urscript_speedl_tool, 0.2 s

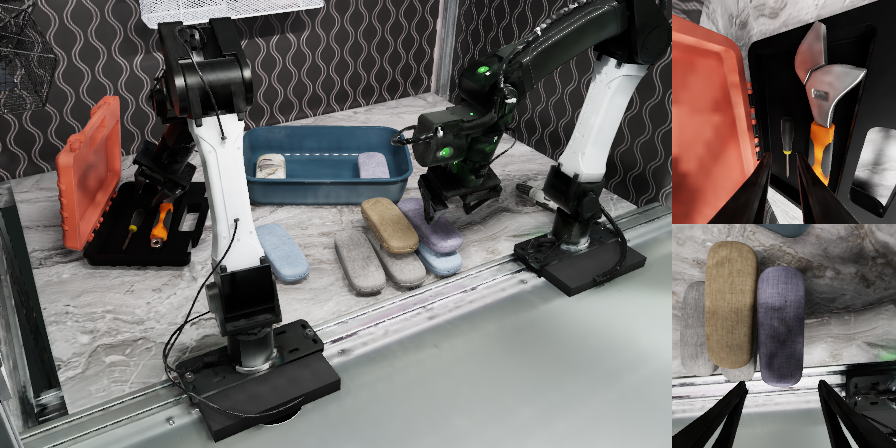R 196 556 889, -12 95 28, 91 -1 41, 74. L -337 597 998, -53 84 12, 84 54 0, 30. Camera 667, 1 55 84, 100 -1 0

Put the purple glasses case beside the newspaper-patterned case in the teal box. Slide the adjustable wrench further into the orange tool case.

speedl(in_tool([0.000, 0.000, 0.000, 0.00, 0.00, 0.00]), a=5) # right
rq_move(56) # right
speedl(in_tool([-0.001, 0.000, -0.005, 0.02, 0.01, -0.01]), a=5) # left
rq_move(173) # left
